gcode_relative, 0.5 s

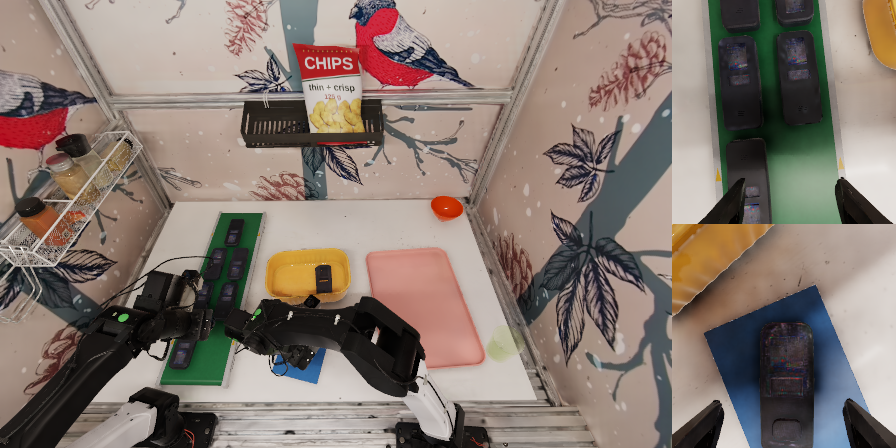R 196 31 51, 37 -19 -91, -55 -83 -5, 82. L 205 271 119, 46 -3 -89, -5 -100 1, 61. Camera -131 -86 847, 68 4 -74, 4 -100 -1

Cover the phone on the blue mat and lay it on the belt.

T1 G91 G1 X8.9 Y-36.5 Z18.3 A-0.3 B-0.2 C5.9 S82.3
T2 G91 G1 X39.3 Y-62.2 Z0.5 A-0.3 B2.1 C0.9 S61.9
